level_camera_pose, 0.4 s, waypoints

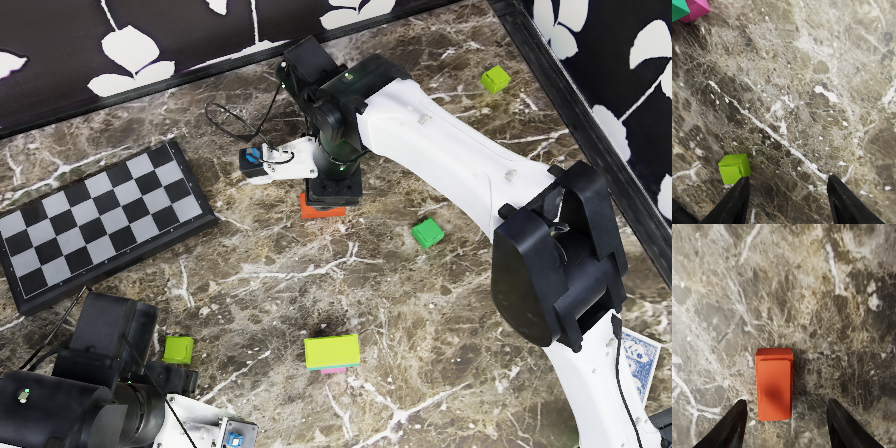R -17 706 355, -21 98 6, -8 -7 99, 56. L -171 669 52, 18 98 8, -21 11 -97, 56. Camera 763, 0 92 39, 100 0 0
R496677339479598506492493599056 L457667263518598508479511403056

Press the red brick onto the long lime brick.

R496685337484599500492499600055 L457667263517598508479511403054
